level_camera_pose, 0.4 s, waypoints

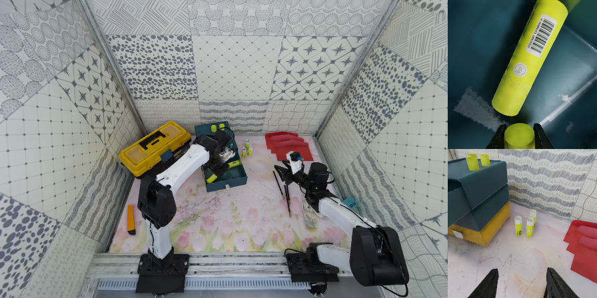R 268 705 481, -53 28 80, 83 1 55, 45. L -16 722 453, 17 97 16, 72 -1 -69, 24. Camera 901, 0 77 63, 100 0 0
R567676370447528580583501555045 L496680363517597516572499431024

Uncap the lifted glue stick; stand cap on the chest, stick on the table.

R567676370446528580583502556046 L500657367534592521566492425000
